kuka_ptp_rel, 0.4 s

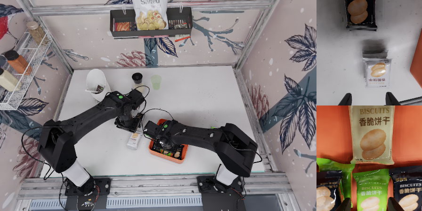R joints 58 96 60 -51 9 80, 171 -70 43, 14 -4 -99, -37 -93 -1, 47. L joints -39 99 79 -70 0 -18, 240 112 108, -1 1 -100, -36 -93 0, 43. Camera -91 -34 866, 52 1 -85, -2 -100 -2

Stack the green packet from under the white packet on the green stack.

R: PTP_REL {A1 -0.11, A2 0.63, A3 -1.28, A4 1.56, A5 -0.14, A6 -0.20}
R: GRIP(45.5)
L: GRIP(34.2)
